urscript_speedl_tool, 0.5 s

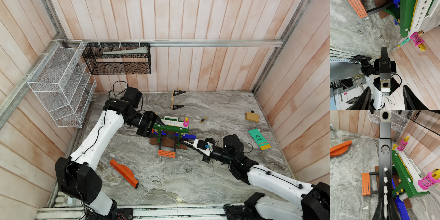R 125 722 381, -84 28 46, 35 -37 86, 8. L -15 632 400, 76 65 -1, 35 -39 85, 47. Camera 887, 0 78 63, 100 0 0

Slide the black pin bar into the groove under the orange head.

speedl(in_tool([0.001, 0.001, 0.001, 0.00, 0.01, 0.00]), a=5) # right
rq_move(255) # right
speedl(in_tool([0.000, 0.000, 0.000, -0.01, 0.00, 0.00]), a=5) # left
rq_move(127) # left
